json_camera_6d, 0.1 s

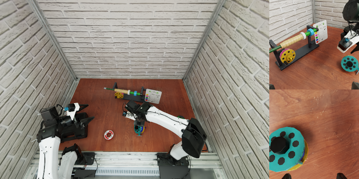R 37 207 794, 1 37 93, 22 -91 35, 56. L -269 131 669, 81 -33 49, 56 66 -50, 92. Camera 881, 0 -63 -78
{"right": {"position": [0.037, 0.207, 0.794], "rotation": [-0.974, -0.206, 0.088, 0.224, -0.908, 0.354], "gripper": 0.056}, "left": {"position": [-0.269, 0.131, 0.669], "rotation": [0.159, -0.677, -0.718, 0.564, 0.659, -0.497], "gripper": 0.092}}

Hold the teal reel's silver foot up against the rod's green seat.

{"right": {"position": [0.026, 0.225, 0.788], "rotation": [-0.965, -0.069, 0.252, 0.151, -0.934, 0.323], "gripper": 0.056}, "left": {"position": [-0.269, 0.131, 0.669], "rotation": [0.159, -0.677, -0.718, 0.564, 0.659, -0.497], "gripper": 0.093}}
